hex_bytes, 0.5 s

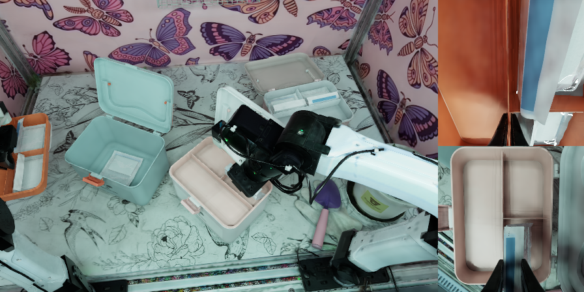R 49 593 317, -27 92 28, 70 -1 71, 17. L -462 586 342, 0 100 -1, 97 0 24, 2. Camera 782, 0 83 56, 100 0 0

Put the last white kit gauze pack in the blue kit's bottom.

BE06C756B7E69486E9FFF800800800800800800FFF
